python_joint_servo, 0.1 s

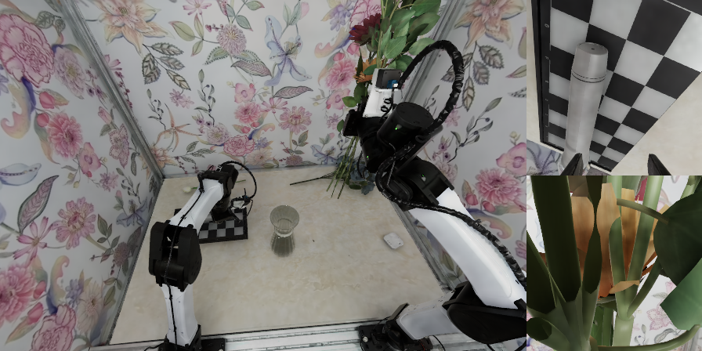R joints 32 85 110 -12 39 -9, 389 -187 579, 98 -14 17, -14 -99 2, 3. L joints -17 116 102 -72 -17 52, 402 236 123, 15 26 -95, -91 -34 -24, 47. Camera -78 71 832, 69 -2 -72, -7 -100 -3
right.servo_j([0.565, 1.489, 1.911, -0.216, 0.672, -0.154])
right.gripper.move(0.003)
left.servo_j([-0.290, 2.022, 1.785, -1.252, -0.293, 0.908])
left.gripper.move(0.047)

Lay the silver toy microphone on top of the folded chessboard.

right.servo_j([0.637, 1.490, 1.866, -0.138, 0.742, -0.198])
right.gripper.move(0.000)
left.servo_j([-0.179, 1.857, 1.662, -1.186, -0.066, 0.909])
